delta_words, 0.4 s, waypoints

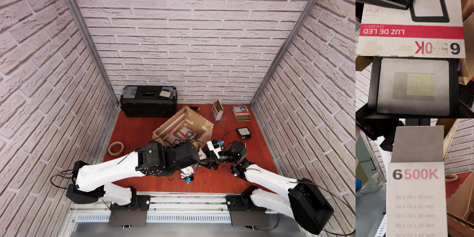R 103 653 281, -100 0 -7, -7 22 97, 37. L 24 562 292, 28 65 70, -83 54 -17, 91. Camera 893, 1 78 63, 100 -2 0

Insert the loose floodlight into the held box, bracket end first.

R tipaway 0 close 2 L right 18 down 15 near 1 ccw 1 tipright 1 close 41
